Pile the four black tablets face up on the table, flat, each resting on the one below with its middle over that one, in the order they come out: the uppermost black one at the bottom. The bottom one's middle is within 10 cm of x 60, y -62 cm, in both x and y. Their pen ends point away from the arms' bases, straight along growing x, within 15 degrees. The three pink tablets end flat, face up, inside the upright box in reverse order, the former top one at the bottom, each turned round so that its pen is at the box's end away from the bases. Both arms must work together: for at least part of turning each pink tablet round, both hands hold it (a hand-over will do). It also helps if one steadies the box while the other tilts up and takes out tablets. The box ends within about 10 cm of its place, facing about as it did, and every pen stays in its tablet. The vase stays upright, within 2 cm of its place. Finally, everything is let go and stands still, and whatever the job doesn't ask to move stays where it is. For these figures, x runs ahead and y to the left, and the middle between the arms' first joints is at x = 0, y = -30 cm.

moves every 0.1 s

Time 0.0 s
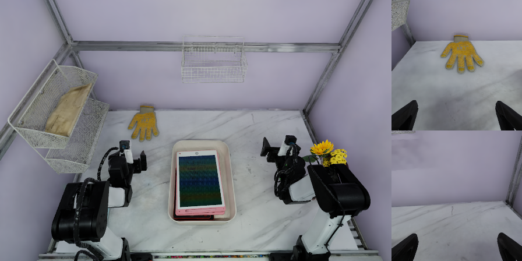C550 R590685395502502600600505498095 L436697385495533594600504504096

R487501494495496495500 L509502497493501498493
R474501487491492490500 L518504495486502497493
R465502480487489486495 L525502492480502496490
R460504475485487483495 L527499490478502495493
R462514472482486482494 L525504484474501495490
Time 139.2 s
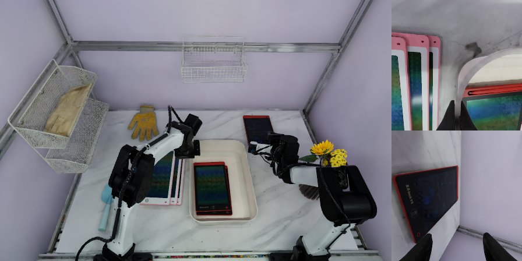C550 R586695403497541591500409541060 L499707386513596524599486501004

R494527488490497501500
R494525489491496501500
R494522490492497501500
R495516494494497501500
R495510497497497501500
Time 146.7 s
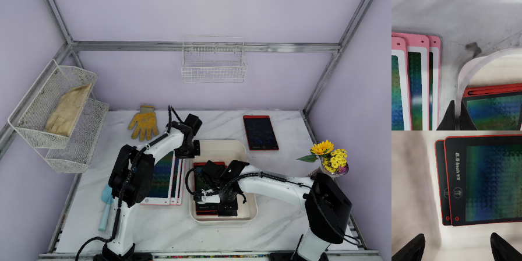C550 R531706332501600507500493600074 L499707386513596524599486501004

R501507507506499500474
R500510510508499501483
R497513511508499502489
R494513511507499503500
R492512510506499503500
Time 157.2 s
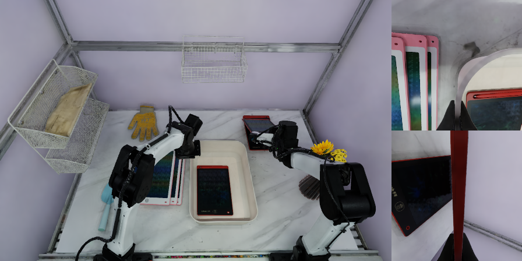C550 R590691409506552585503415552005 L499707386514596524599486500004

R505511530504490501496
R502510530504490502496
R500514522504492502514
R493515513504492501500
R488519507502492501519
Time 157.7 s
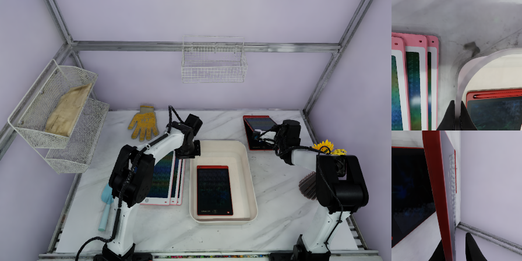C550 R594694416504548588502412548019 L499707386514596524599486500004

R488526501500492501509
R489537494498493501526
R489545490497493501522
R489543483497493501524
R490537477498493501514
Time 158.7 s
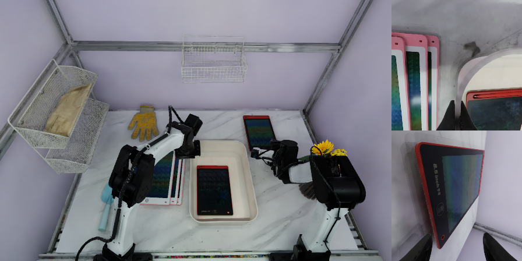C550 R593710403502549587502413549060 L499707386514596524599486500004

R478477486501494500500
R471468486500495501500
R475479485497495501500
R483497488495496501500
R494519490491497500500
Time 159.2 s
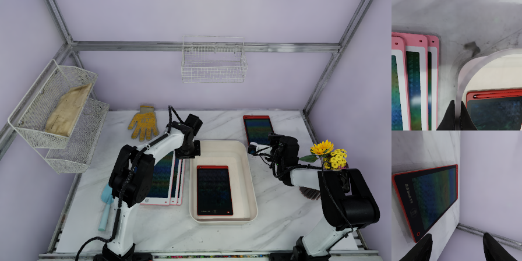C550 R586694401499541591500409541060 L499707386514596524599486500004

R496527491489498500500
R495525492491497500500
R495523493492497500500
R496520495493497500500
R496516496494498500500
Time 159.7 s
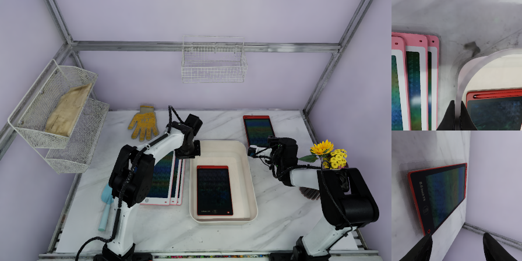C550 R587699399500547588500412547060 L499707386514596524599486501004

R496510498496498500500
R497503500
R498500501
R498498502
R499497502
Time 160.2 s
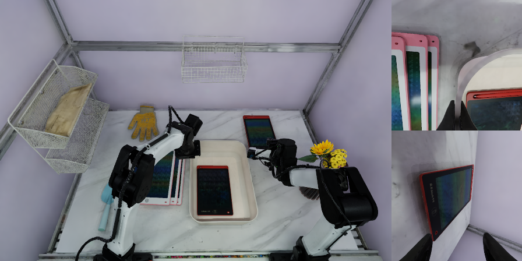C550 R586701398499550587500413550060 L499707386514596524599486501004

R499497502
R499497502
R500497502
R500497502
R500497502
R500497502
R500497502
R500498501
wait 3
R491493490496499501500
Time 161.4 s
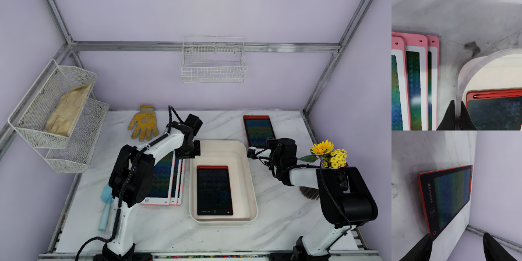C550 R586701399499549587499413549060 L499707386514596524599486501004

R483487479491499502500
R476479470488499502500
R476473466486501502507
R480478463484503502507
R483488458480505501500
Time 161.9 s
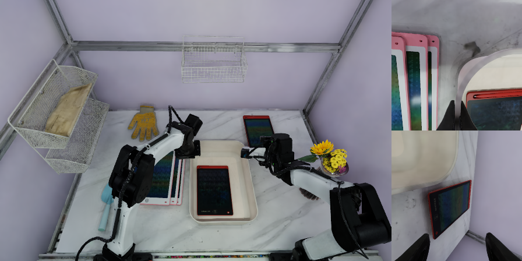C550 R574691390492559581498419559066 L499707386514596524599486501004

R484495454478505500500
R483496453477506499500
R484495453478506499500
R485497453478506498507
R486500451479506498507
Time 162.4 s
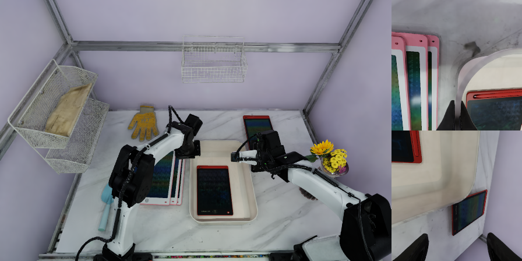C550 R563687378491574567498433574069 L499707386514596524599486501004

R486502451479506498500
R486505450479506497500
R486506452480506497500
R486510453479506497500
R486515454479506496507
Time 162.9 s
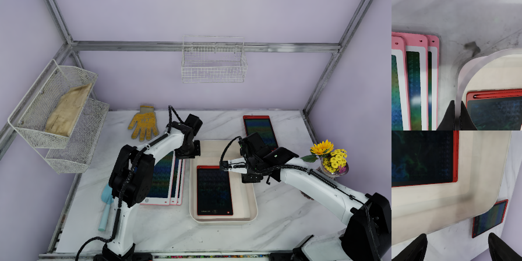C550 R550686361491588547498452588074 L499707386514596523599486501004

R485516454479506495507
R484515454479505495500
R483513455480505495500
R482512455480505495500
R482511455480505495500
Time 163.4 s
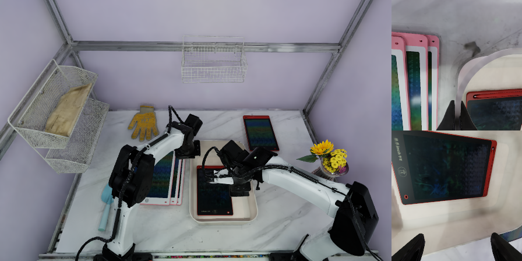C550 R539690349494595530497470595079 L499707386513596523599486501004

R483514455481505495506
R485516456481506494506
R488518458483506494500
R496512470487505495500
R504515481491505496500
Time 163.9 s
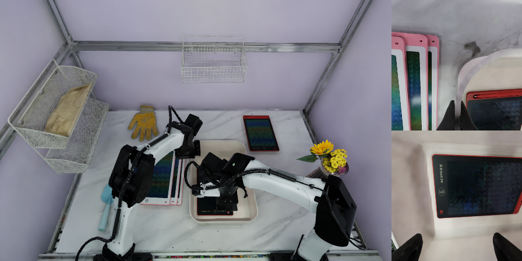C550 R529696335497599512498488599084 L499707386513596523599486501004

R509517489494504497500
R509522492496503496500
R510525492496503496500
R508522494497502497500
R507518495497502497500
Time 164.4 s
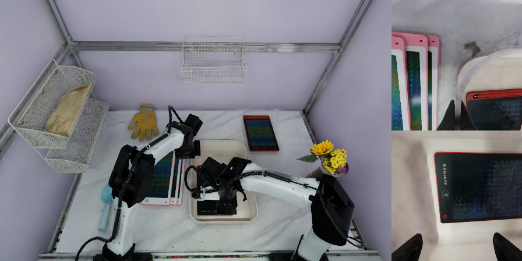C550 R529701334498599510499490599084 L499707386513596523599486501004

R507515495497502497500
R507515495497502497500
R509516494497502497500
R509516494497502497500
R509513494497502497500
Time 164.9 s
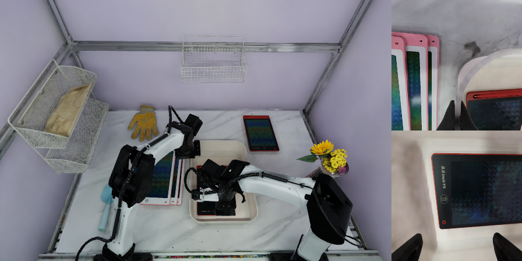C550 R529704334498599510500490599084 L499707386513596523599486501004

R509510494497502497500
R509508494497502497500
R510508493497502496500
R511508493496501496500
R511508493496501496500
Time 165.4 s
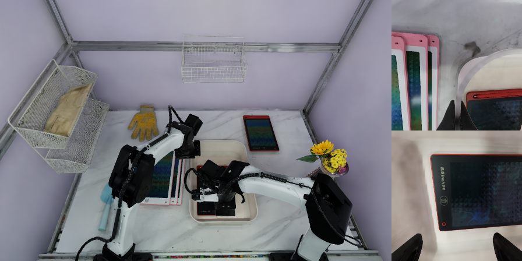C550 R529705334497599510500490599084 L499707386513596523599486501004

R510506493497501496500
R507503495498501497500
R505501496
R504501498
R503500498
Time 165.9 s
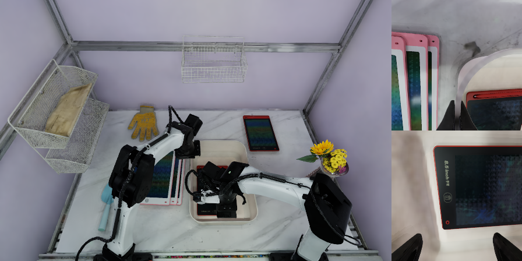C550 R531707332500600508501492600084 L499707386513596523599486501004

R502500499
hold
hold
hold
R500501499502499500484
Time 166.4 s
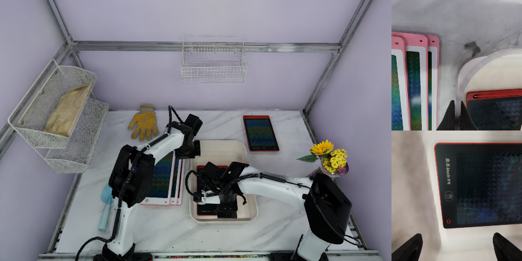C550 R531707332501600508501492600084 L499707386513596523599486501004

R501503497504499500484
R501507497506499501474
R498508498508498502483
R494508503508498504489
R491507507508499505500
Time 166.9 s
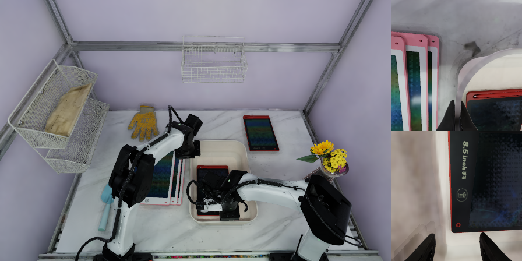C550 R534714328505600508499493600051 L499707386513596523599486501004

R490506509508500506500
R490506509507500505500
R490504508506500505500
R491504507505499504500
R492505506504499503500
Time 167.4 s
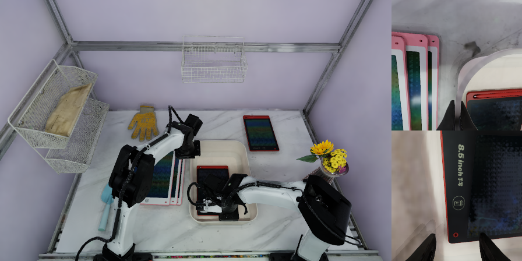C550 R533717329502599511500489599051 L499707386513596523599486501004

R493507505503499503500
R493508505503499502500
R494508504503499502500
R494505505503499502500
R494505505503499502500
R494505504503499502500
R494505504503499502500
R495505504503499501500
R495505504
R495505504
R495505504
R495505504
R495504504
R495505504
R495505504
R495505504
R495504509505499501500
R495503514508499501500
R495502520511499501500
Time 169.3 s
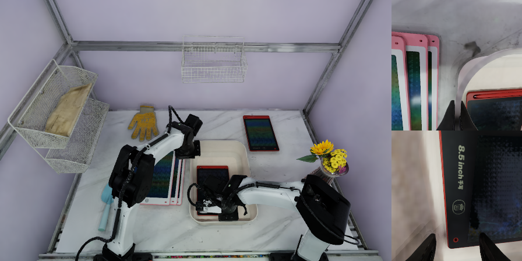C550 R533718329502599511500489599051 L499707386513596523599486501004

R495502525513499501500
R495502532513500501500
R496502539513500501500
R495502546512501501500
R496501547510501500500
